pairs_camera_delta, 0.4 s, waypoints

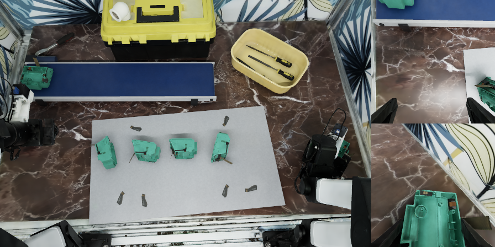R 436 80 881, 63 -28 73, 76 44 -48, 70. L -394 19 781, 1 -3 100, 100 -2 -1, 93. Camera 871, 0 -39 -92

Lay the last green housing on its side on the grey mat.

R: position x=+0 y=-7 z=-26 rotation rx=-0.3 ry=+0.1 rz=+0.6 grip=-13 | L: position x=+0 y=+0 z=+0 grip=-1
